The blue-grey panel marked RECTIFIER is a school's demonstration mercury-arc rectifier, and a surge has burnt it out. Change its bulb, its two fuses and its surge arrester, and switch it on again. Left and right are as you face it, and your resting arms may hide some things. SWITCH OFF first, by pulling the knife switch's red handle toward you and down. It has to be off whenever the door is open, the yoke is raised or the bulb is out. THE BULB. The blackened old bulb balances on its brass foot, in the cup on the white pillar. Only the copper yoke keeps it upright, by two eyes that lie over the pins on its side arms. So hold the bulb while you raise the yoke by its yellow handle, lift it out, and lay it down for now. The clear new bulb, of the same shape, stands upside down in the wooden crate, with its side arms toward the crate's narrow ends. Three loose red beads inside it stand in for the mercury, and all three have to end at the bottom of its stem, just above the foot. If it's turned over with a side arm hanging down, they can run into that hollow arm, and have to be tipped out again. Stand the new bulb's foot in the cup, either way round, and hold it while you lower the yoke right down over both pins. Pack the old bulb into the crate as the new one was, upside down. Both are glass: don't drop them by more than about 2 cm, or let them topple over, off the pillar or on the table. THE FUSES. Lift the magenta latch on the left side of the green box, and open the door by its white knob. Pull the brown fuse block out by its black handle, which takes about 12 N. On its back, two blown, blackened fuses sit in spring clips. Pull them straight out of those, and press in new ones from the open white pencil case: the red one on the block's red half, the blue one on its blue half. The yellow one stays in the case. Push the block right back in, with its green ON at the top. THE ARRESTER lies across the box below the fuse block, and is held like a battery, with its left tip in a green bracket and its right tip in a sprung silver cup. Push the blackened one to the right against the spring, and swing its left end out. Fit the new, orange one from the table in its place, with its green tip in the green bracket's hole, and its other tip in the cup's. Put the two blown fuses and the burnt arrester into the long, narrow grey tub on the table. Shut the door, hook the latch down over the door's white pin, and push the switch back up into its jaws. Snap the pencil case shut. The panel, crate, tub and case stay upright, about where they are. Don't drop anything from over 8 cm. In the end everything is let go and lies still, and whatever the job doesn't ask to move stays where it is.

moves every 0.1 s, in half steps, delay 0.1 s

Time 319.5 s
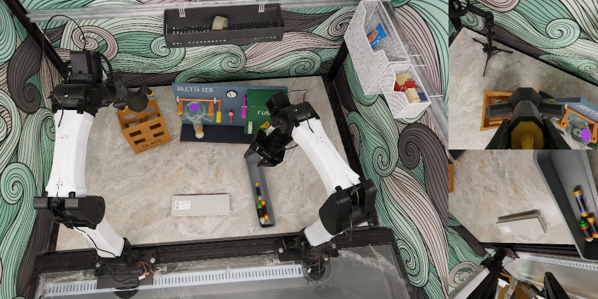C563 R518697339449585487580541456045 L415664388497571570589470534034

L497530486486498503490
L497530486486498503490
L499528488486498503490
L499526490488500501490
L498518494490500501490
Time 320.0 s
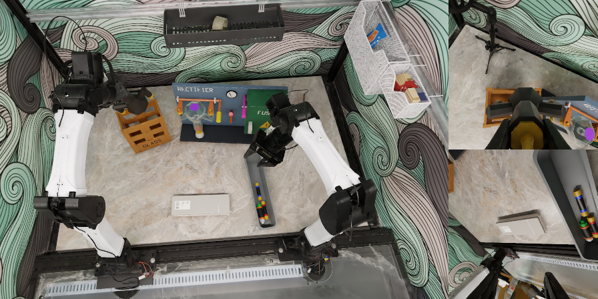C563 R518697339449585487580541456045 L415666387496574567589472536034

L498508496
hold
L500494500
L500492502
